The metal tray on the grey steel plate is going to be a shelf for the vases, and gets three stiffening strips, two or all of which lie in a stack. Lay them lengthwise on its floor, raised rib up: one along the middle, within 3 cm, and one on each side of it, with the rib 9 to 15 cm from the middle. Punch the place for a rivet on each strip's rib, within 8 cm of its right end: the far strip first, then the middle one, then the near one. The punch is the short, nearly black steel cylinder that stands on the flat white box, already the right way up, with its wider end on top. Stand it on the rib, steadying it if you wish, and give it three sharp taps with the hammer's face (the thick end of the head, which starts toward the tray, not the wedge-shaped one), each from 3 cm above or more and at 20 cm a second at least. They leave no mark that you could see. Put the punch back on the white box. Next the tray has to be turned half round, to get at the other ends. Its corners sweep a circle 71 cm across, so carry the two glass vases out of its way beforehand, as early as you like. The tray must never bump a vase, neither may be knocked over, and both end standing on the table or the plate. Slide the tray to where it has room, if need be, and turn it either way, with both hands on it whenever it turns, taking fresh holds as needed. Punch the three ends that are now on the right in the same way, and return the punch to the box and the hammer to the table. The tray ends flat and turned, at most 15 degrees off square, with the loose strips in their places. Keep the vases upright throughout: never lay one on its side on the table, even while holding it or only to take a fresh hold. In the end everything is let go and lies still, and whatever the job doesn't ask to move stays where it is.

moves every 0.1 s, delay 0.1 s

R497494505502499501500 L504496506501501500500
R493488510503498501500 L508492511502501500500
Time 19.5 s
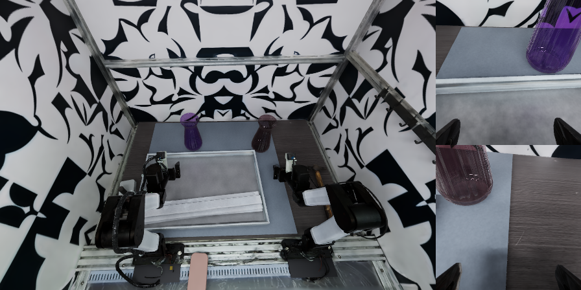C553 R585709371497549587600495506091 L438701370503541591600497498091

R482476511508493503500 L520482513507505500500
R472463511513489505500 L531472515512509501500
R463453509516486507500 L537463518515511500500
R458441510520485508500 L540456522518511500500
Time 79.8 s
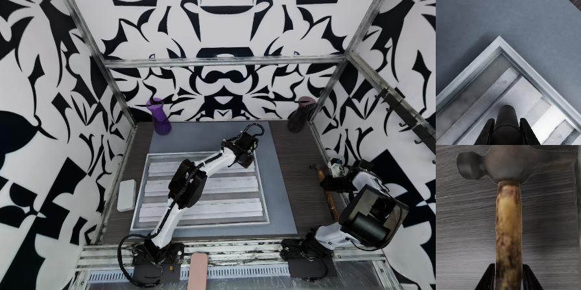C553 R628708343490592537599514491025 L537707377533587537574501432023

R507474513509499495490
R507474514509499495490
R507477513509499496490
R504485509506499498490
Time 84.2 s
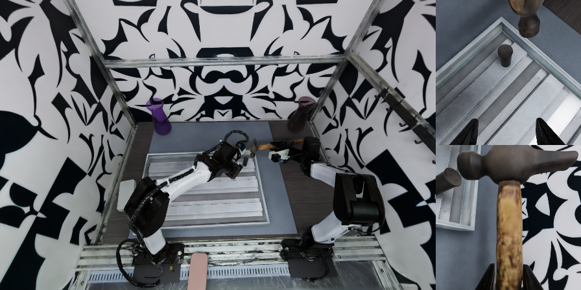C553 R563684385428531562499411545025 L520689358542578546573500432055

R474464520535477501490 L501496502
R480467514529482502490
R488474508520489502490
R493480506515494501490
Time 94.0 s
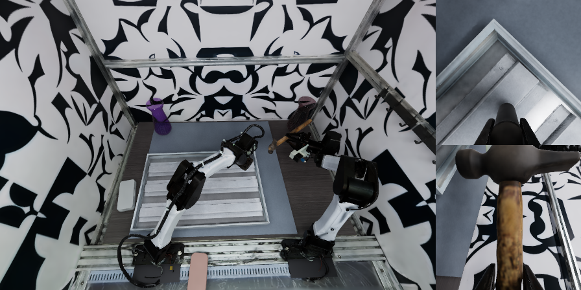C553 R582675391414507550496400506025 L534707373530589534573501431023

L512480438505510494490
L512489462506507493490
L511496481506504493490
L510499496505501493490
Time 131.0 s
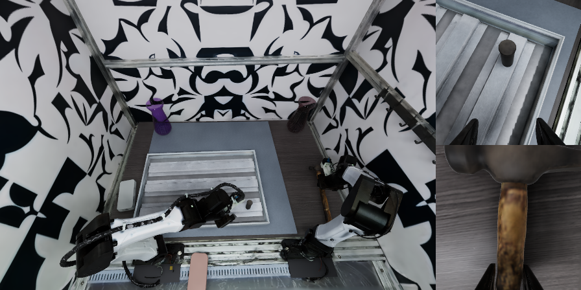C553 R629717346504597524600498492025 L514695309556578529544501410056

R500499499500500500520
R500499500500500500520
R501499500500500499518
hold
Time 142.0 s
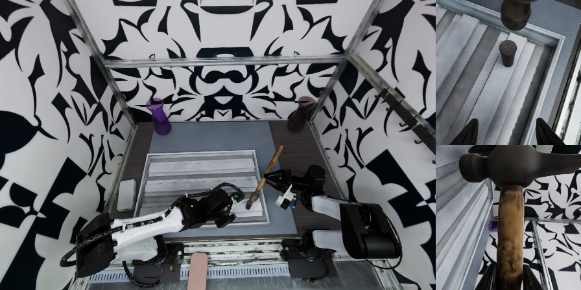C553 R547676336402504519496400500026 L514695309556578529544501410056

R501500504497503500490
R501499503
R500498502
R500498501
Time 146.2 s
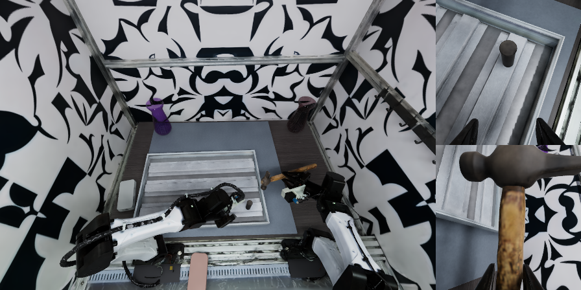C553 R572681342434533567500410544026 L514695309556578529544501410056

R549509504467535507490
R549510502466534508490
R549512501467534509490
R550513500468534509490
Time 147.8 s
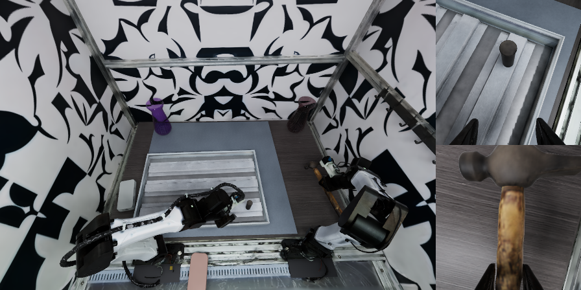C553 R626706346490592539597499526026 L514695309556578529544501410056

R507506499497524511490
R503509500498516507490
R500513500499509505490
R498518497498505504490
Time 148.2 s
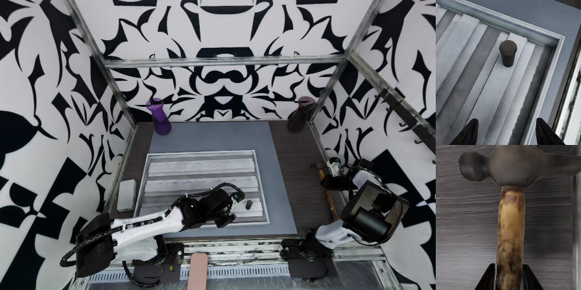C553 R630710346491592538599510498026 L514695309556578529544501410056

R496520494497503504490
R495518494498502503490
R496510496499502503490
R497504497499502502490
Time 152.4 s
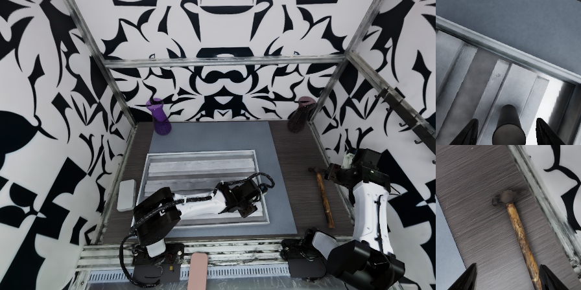C553 R622675339518586549590505457059 L535707319544587523544502410056

R506505494496503497500 L499501499
R504505496497502498500 L499502499
R502504497 L499502499
R501504498 L499502499
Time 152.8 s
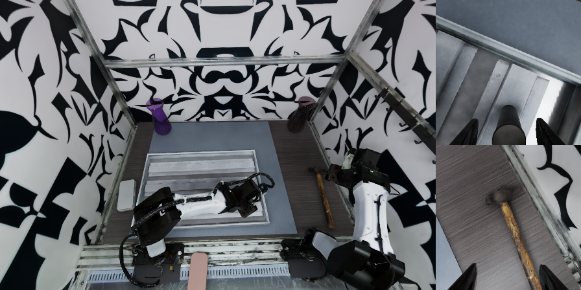C553 R623676338522586546589501455059 L535707319544587523545501411056

R500504499 L499501499
R499504499
R499503499
R499503500
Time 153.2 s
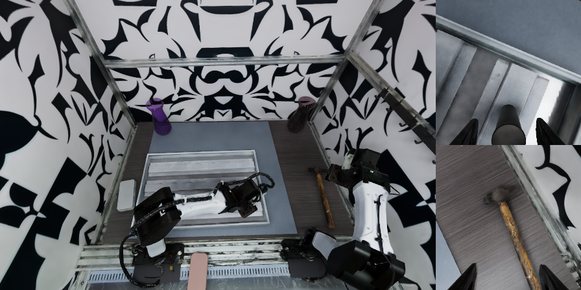C553 R624676338523586545589500454059 L535707319544587523545501411056

hold
hold
hold
hold
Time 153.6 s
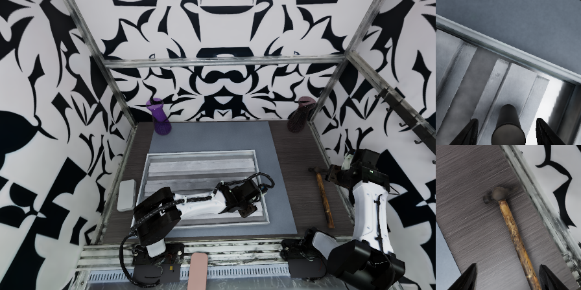C553 R623677337523587544589500454060 L535707319544587523545501411056

hold
L500500500500500501460
L500500500500500501460
L499500500500500501474
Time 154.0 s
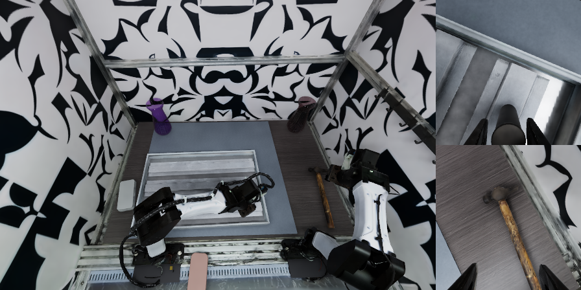C553 R623677337523587544589500454060 L535707319544587523545501410030

L499500501501500501487
L499500500501500501487
L499500500501500501487
L499492501
L499485500
L498473500500496500490
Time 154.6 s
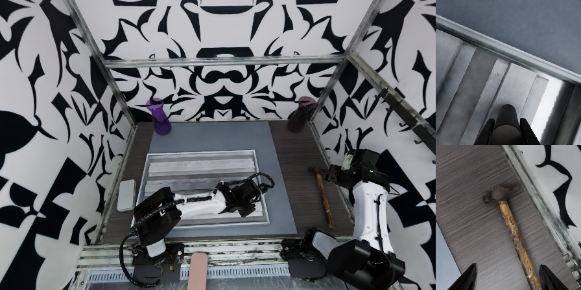C553 R623677337522587544589500454060 L535707319543587522544501410023

L498461501501492499490
L483457505503481497490
L468454509505472495490
L447458513506467494490
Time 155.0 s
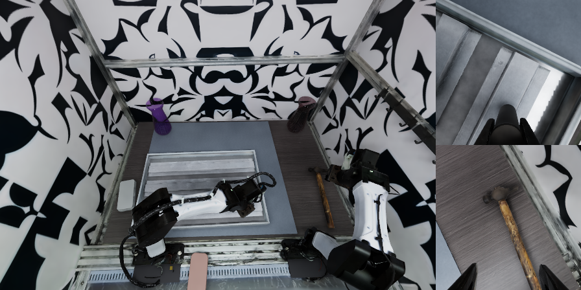C553 R623677337522587544589500454060 L531703318537590524552501415024

L432468514506465495490
L423479514505467497490
L421483517505469498490
L422483518506472497490
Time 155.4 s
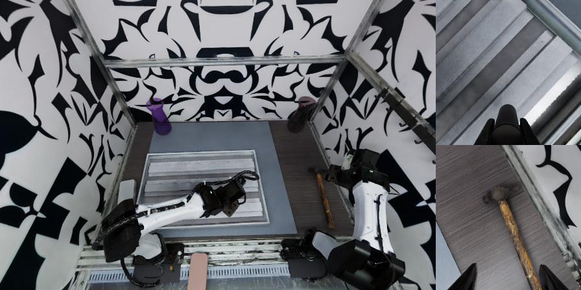C553 R623677337522587544589500454060 L511696319529589536575502434024

L424483517506474497490
L424485515506476498490
L424488513505477499490
L423491512505479500490
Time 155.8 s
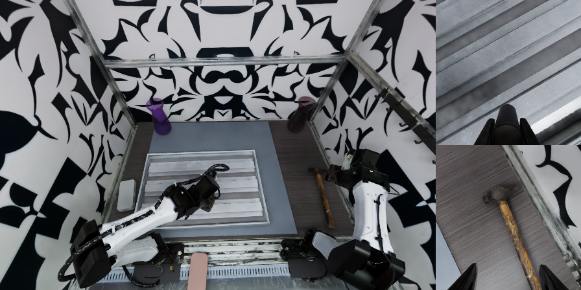C553 R623677337522587544589500454060 L486693324519587545591502458024

L423492510505481500490
L429493508504484500490
L436494506503487500490
L443495506503490500490
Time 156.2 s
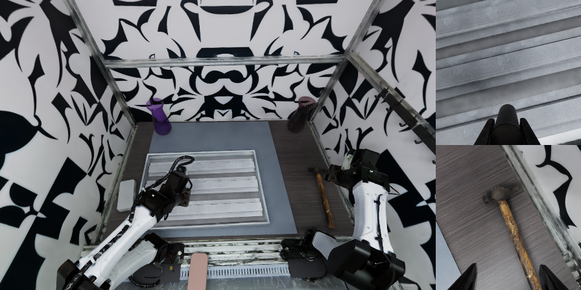C553 R623677337522587544589500454060 L459692327505586550599503485024

L447495506503492500490
L449495507504493500490
L450493509505494500490
L446493511506493500490
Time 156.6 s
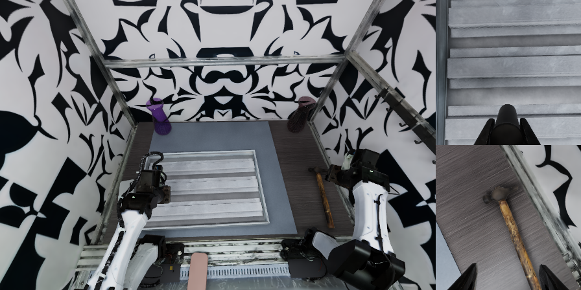C553 R623677337522587544589500454060 L438693327495587549600503505024

L443493514506492501490
L438491519508490502490
L433487523511488503490
L427482528513484505490
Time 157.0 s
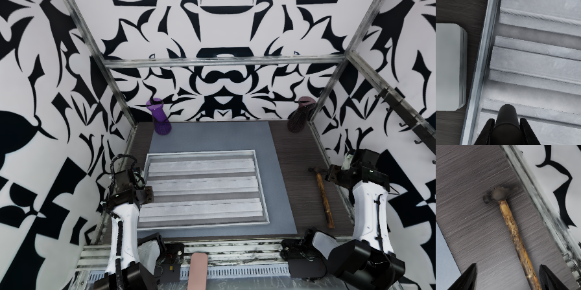C553 R623677337522587544589500454060 L420696326489590542598502522024

L423480530514481507490
L431482529514478508490
L439485526513475508490
L457488522512478509490
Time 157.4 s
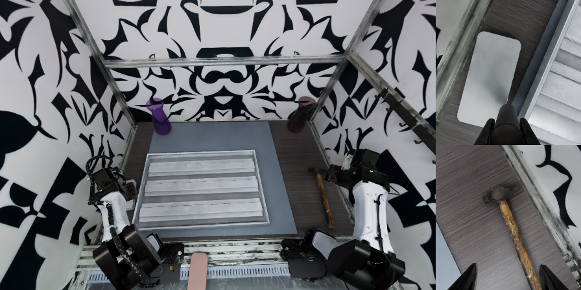C553 R623677337522587544589500454060 L400699328480590539590501544024

L467489518511481509490
L476489515510487509490
L483494512509492507490
L488496510507496506490
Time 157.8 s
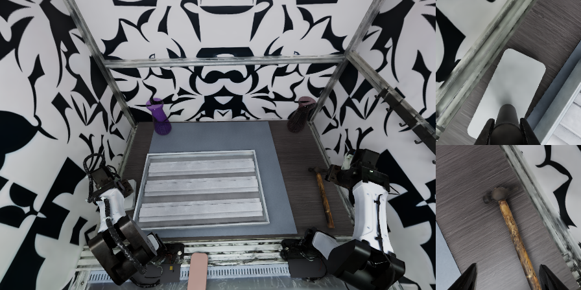C553 R623677337523587544589500454060 L391701331470588538579501561024

L491494509506498505490
L490489510506498506490
L490488510506499506490
L491488510506499506490
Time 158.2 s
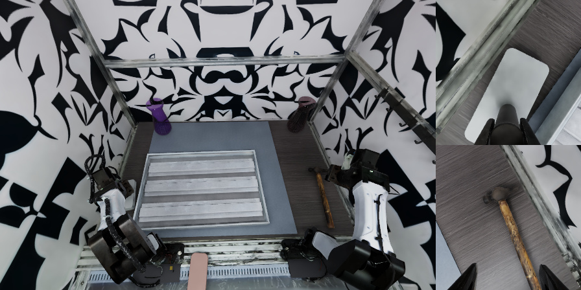C553 R623677337523587544589500454060 L391702331469588537578501562024

L491488510506499506490
L492489509506499505490
L494491506504499504490
L497494503503500502490
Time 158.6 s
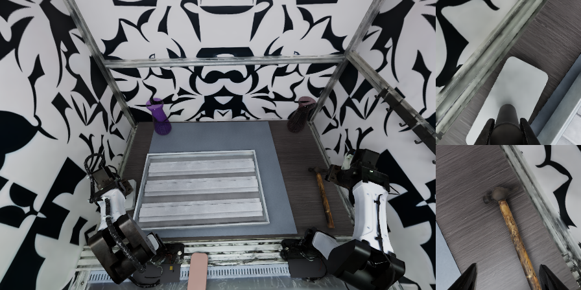C553 R623677337523587544589500454060 L389701333466585540578501563024

L498495501
L500497501
L500497500
hold
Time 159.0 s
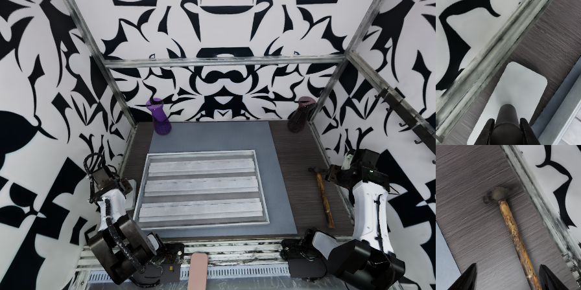C553 R623677337523587544589500454060 L388700334465584541577501563024

hold
hold
hold
hold
R492503497500498500514 L501505500498500499490
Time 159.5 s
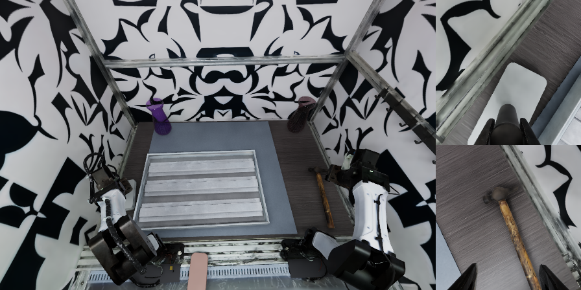C553 R623677337523587544589500454060 L388699334464584542577501563024

R484506494500497500514 L501510499497500498490
R464513486501493500507 L502514499496500497490
R449515479502491500500 L501517498495500496490
R442516475503491500500 L502517498495500496490
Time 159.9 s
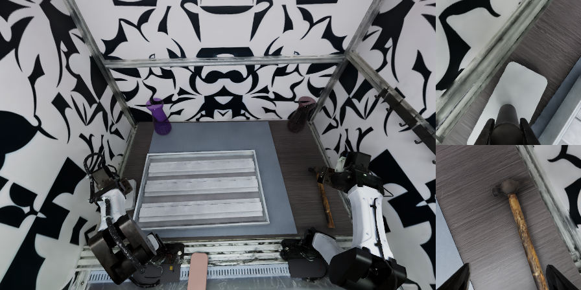C553 R615680336519587546592501462073 L388700334465584541578501563024

R444516474502493500500 L501514498496500497490
R452518475500497500500 L501504499498500499529
R459518475498500500500 L500497500501500501529
R467517477498503500500 L502490498500500501520
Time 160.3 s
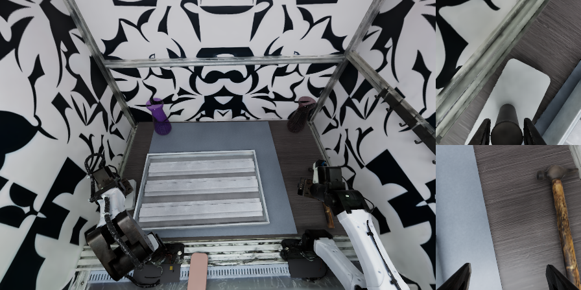C553 R593684329509584553598502481073 L388702334466585540578501563041

R471516478499504499500 L504485495
R472515479500505499500 L507475491497501498523
R472514480501505498500 L510466488494502496523
R470516481502504498500 L515472498488509494512
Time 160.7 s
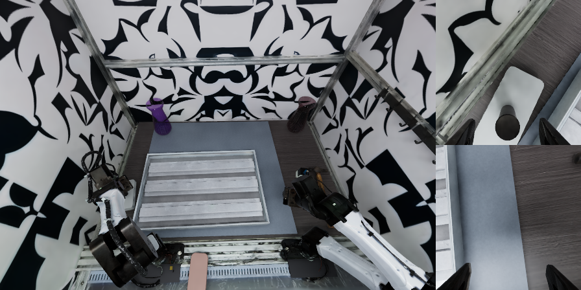C553 R577689323502585552600503491073 L388694335463582543578502563068

R468519482502503497500 L520486507481515491500
R462524482503501498500 L528510529474521488500
R456526483505498499500 L533527544469524486500
R467528490506498501500 L534536552468524487500
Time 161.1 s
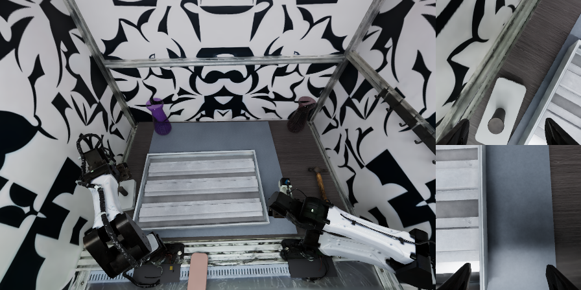C553 R562697315499586550600500501073 L391684345472587540586505550074

R479528498507498503500 L530535552470522489500
R493527505507501503500 L526535545472520490500
R497527507506502502500 L523535538472519491500
R499522507505502501500 L521539522471519491500
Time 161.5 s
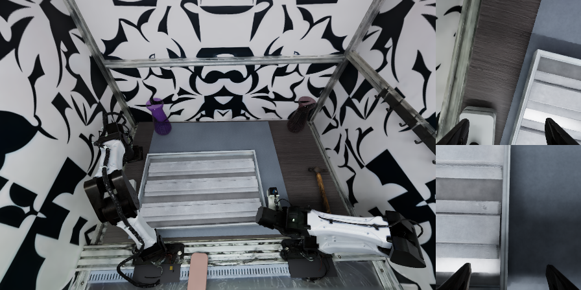C553 R555708311497586552600500507073 L398692370487596526596506526074

R500515507505502501500 L519542508470520491500
R500505507505502501500 L516549489474515492500
R501501506504502500500 L513553479479510493500
R504499505503502499500 L511547474483505494500
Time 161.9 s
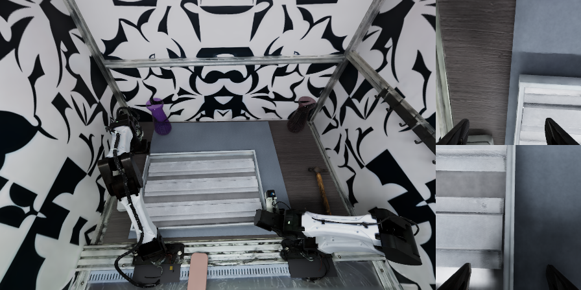C553 R553714312495585553600502507073 L401702381494599512600505508074

R507499504503502498500 L509541478487503495500
R508500504503502497500 L508532483489502496500
R509500504503502496500 L507526484490501496500
R508499503502502497500 L507521484490501496500
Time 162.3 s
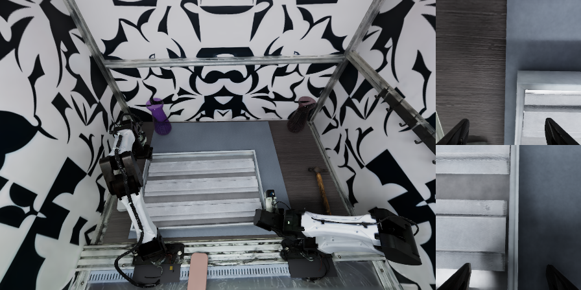C553 R553714313494584554600503506073 L402708379495600508600504505074

R506500502501502497500 L508520483490501496500
R505500501 L508520482489501496500
R504501500 L508520481489501496500
R502500500 L508518483490500496500
